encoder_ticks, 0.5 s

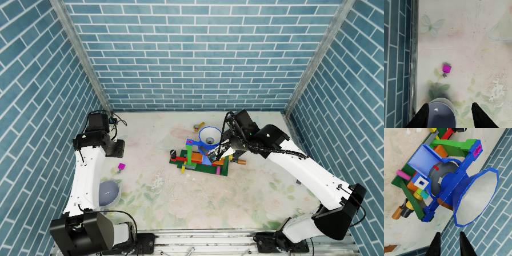R joints 41 86 92 -59 10 -90, 310 -79 284, 55 25 -80, 62 52 59, 23. L joints 11 76 76 -62 -2 12, 307 374 236, 45 13 -88, 3 -99 -13, 54. Camera -126 62 903, 64 -1 -77, -1 -100 1
2509,3030,3090,1373,2163,1027,23,2178,2915,2918,1337,2021,2186,54

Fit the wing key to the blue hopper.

2345,2828,2972,1371,2130,1336,24,2197,3381,3158,1195,1983,2388,54
